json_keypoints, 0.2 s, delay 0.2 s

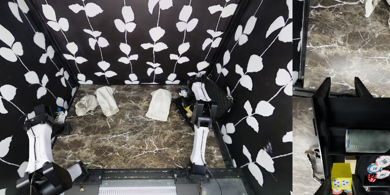R 452 -362 72, -2 -2 -100, 39 -92 1, 29. L 212 407 173, 32 4 -95, 14 -99 0, 40. Camera -120 -39 877, 63 -1 -77, -1 -100 1
{"right": {"points": [454.5, -360.6, 191.8, 442.9, -340.1, 71.6, 461.8, -384.8, 72.0]}, "left": {"points": [173.6, 401.3, 286.5, 216.7, 376.7, 173.1, 208.1, 436.3, 172.9]}}

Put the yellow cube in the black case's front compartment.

{"right": {"points": [449.2, -362.8, 187.7, 439.8, -344.6, 67.6, 456.2, -383.7, 67.8]}, "left": {"points": [173.5, 401.1, 286.2, 216.5, 376.4, 172.8, 207.8, 436.3, 172.6]}}
